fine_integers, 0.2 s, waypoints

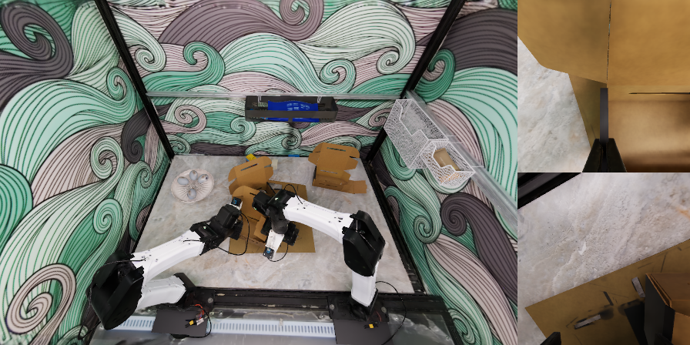R 210 -30 94, -1 -6 -100, 38 92 -6, 83. L 270 151 92, 65 -18 -74, -31 -95 -5, 5. Camera -139 30 882, 65 4 -76, 5 -100 -1
20967,-2992,9379,6089,30733,-987,8281,27002,15121,9231,28283,-4845,11015,539

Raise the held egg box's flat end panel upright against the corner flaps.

21005,-1263,6718,5916,30900,-181,7353,26424,14098,8805,27847,-5049,10677,32
